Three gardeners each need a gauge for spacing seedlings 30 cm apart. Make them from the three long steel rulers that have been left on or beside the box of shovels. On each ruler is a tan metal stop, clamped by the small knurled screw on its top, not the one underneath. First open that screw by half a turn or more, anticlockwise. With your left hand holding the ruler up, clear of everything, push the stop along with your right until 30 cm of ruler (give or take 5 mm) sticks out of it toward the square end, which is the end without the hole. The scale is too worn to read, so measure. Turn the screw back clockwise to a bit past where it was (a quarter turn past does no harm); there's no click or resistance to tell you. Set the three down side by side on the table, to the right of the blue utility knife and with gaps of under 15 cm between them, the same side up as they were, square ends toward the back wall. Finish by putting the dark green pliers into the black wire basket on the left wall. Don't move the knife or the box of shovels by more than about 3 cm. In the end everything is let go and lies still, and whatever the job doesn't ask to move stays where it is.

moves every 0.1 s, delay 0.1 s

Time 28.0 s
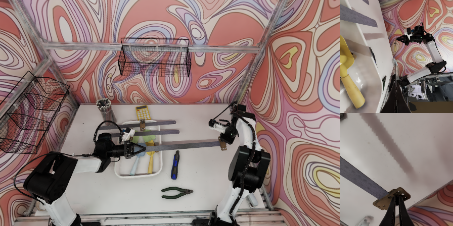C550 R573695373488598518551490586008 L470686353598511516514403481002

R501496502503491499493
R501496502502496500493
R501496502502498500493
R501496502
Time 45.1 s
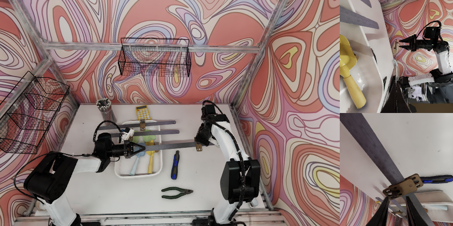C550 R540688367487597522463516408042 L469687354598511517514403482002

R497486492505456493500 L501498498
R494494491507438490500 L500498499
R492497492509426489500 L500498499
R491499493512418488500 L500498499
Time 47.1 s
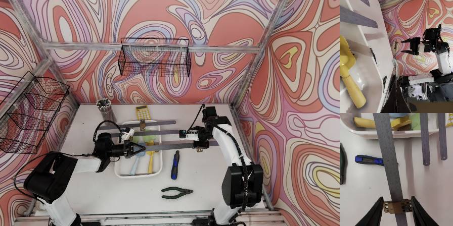C550 R529686361464592517499481598051 L469686353598511516514403481002

R490520503503489502500
R490518503501493502500
R491516503499495502500
R491514502498496503500
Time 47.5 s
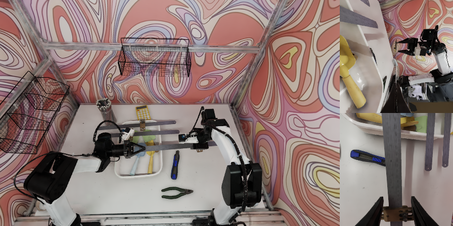C550 R528690362463591519489476596051 L469686353598511516514403481002

R492514500497497503500
R493514498496497502500
R493514497496497502500
R493513497496497502500
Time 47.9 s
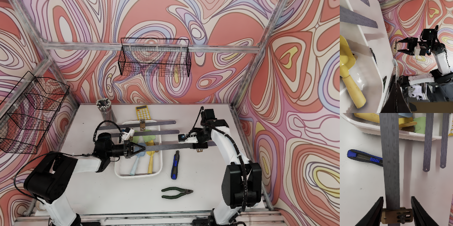C550 R528690363463591520489474596051 L469686353598511516514403481002

R493513497496497502500
R494511497496498502500
R496507498497499502500
R498502499
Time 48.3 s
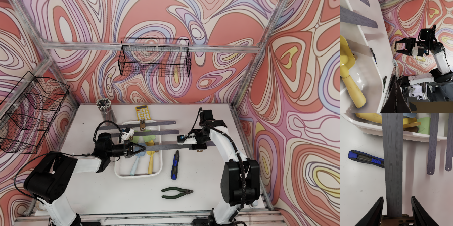C550 R526693362461591516487477597051 L469686353598511516514403481002

hold
hold
hold
hold
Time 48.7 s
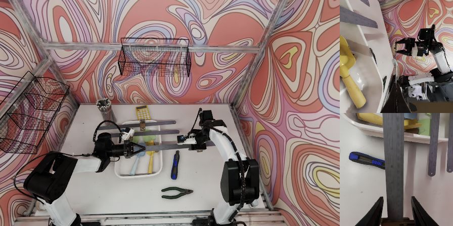C550 R526693362460590516487478597051 L469686353598511516514403481002

R501500500500500499460
R501500500500500499460
R501500500500500499467
R501500501500500500474
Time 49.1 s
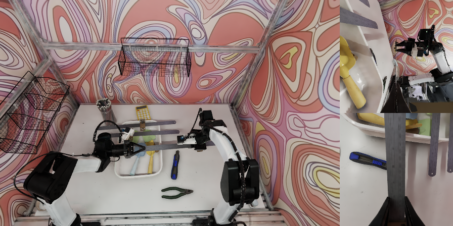C550 R526693362460590515487478597027 L469686354598511516514403481002

R501500501500500500474 L500501499500500500534
R501500501500500500474 L499501499500500500534
L491501498499500500522
R501498501 L483504497497500501500
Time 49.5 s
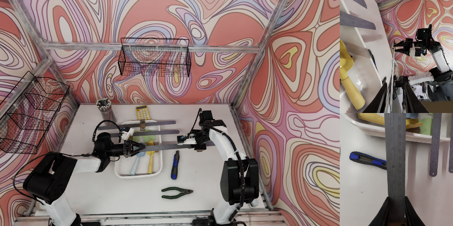C550 R526694362460591515487479597027 L469685353598509516513403478034

R500497501 L467503493498498503525
R500497501 L452504491499495505525
R508498504499506500490 L443503485504487512514
R515498507498512500490 L443502481508481518500
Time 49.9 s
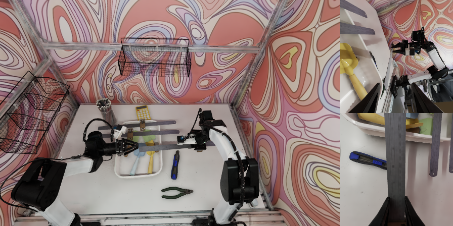C550 R526694362460591515487479597027 L459679353597509521515405472059

R531499513494524501490 L444502478511478527500
R545500519491534501490 L443507480511475534500
R554501523489542502490 L440517482506476540500
R556503523487545502490 L438523483501477545500
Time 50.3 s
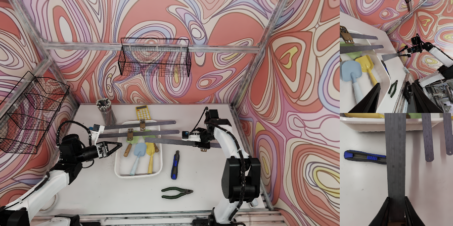C550 R535694366462591518508484598027 L442666347586519547541421455060

R555503521487547503490 L436523483496481549500
R555503521487548503490 L435522479493485552500
R555503521487548504490 L433523474488490555500
R556503521487549504490 L433523470484494556500
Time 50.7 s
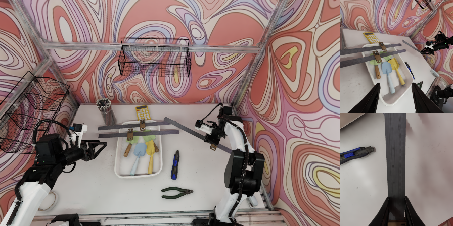C550 R552695374469592523551496586027 L424659345560543568579454460060

R556503521488549504490 L440524469481498550500
R556503519488549505490 L448527470479501544500
R557503519489550505490 L465532474479501530500
R557503519490550505490 L478532478481501519500
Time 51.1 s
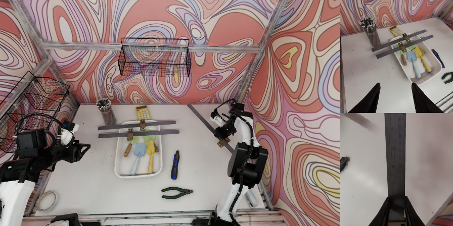C550 R570696382476594526584507553027 L408655340530567568594493466060

R550510518491545505490 L487528483484500510500
R542516517492539504490 L491523488487500506500
R526528516494527503490 L493518491489499503500
R515537516495517501490 L495517493490499502500
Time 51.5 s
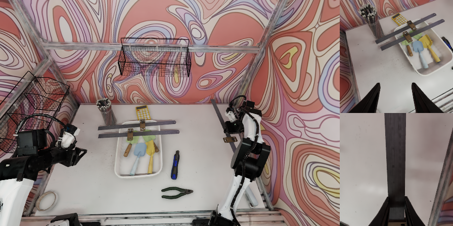C550 R584699388482595527598515514027 L405659337523574563593501464060

R509540516498510500490 L495516493490498501500
R508540518501506498490 L496516494490498501500
R507533516502504497490 L496513494492498501500
R506529512502503497490 L498508495495499500500
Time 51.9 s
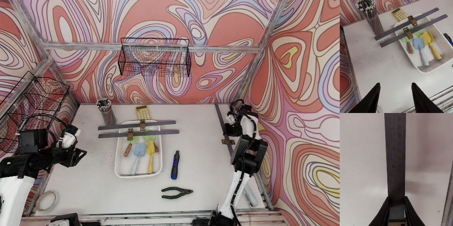C550 R587712391482596523598517503027 L404661336522578559593500465060

R504524509502502497490 L499503497
R503521506502501498490
R502518505
R502515505
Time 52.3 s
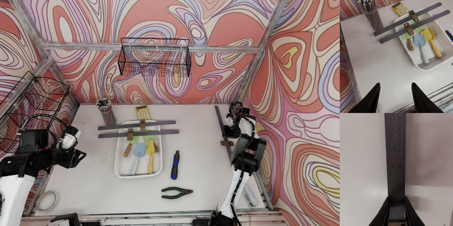C550 R587718393483595525599517502027 L403663335521580556594499465060

R502512505
R501510503
R501508503
R501508502
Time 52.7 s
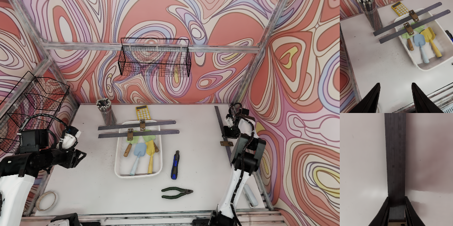C550 R588719393483595526599516502027 L403663335521580556594499465060

R500507502
R501507502
R500507501
R500505500
